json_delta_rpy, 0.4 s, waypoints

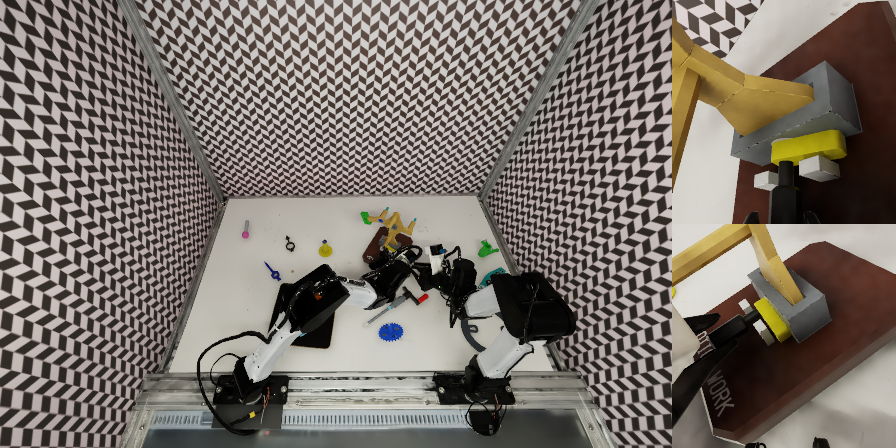R 355 -197 53, 72 57 -39, 48 -82 -32, 21. L 404 -101 46, 92 -12 -36, -36 -62 -70, 19. Camera -120 56 881, 63 1 -78, 0 -100 -2

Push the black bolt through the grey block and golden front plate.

{"right": {"position": {"x": 0.1, "y": -0.1, "z": 0.2}}, "left": {"position": {"x": -1.8, "y": 1.4, "z": -4.2}, "rotation": {"roll": 1.0, "pitch": 0.7, "yaw": -0.1}}}
